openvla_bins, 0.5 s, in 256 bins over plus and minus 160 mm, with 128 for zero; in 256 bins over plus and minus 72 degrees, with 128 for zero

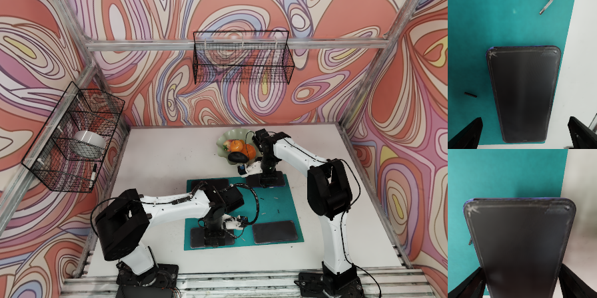R 166 124 964, -4 61 79, -8 -79 60, 76. L -33 302 830, 0 64 77, 8 77 -63, 91. Camera 888, -1 -62 -78

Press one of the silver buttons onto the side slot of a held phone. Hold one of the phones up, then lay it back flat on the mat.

128 129 129 128 128 128 155 128 127 128 128 129 129 246
